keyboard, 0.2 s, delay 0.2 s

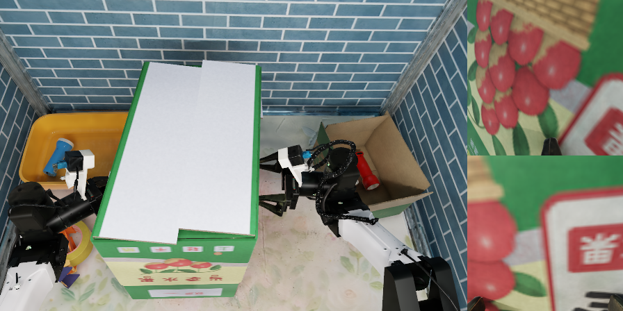R 78 698 361, -100 3 6, 6 12 99, 93. L -201 677 349, 79 8 61, 59 -39 -71, 0. Camera 963, 3 85 52, 100 -4 0

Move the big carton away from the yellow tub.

R> d1 f5 s25 i1 L> a4 f2 s22 i2
